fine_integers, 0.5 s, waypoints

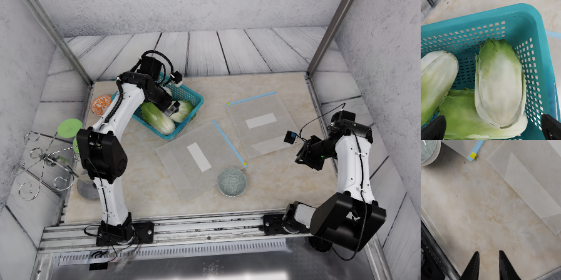R 201 -336 164, 16 29 -94, 87 -50 0, 23. L 474 139 169, 35 -25 -90, -74 -67 -11, 95. Camera -96 2 912, 46 -3 -89, -6 -100 0
20148,-33600,16426,-25402,-14742,-4351,2280,47369,13885,16865,27197,-12402,6676,9550

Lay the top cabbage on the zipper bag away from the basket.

20147,-33601,16425,-25402,-14742,-4351,2374,48252,13193,16770,28248,-8253,5011,9618
